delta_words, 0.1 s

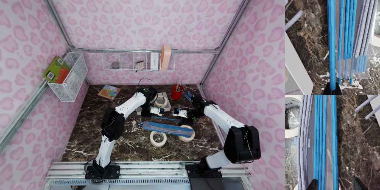R 261 751 393, -49 87 8, 17 0 99, 45. L 43 752 429, 16 99 -5, -16 -2 -99, 3. Camera 871, 0 77 64, 100 0 0

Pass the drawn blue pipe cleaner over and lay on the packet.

R right 0 tipaway 0 close 1 L right 13 up 1 away 1 tipaway 1 tipleft 1 close 3
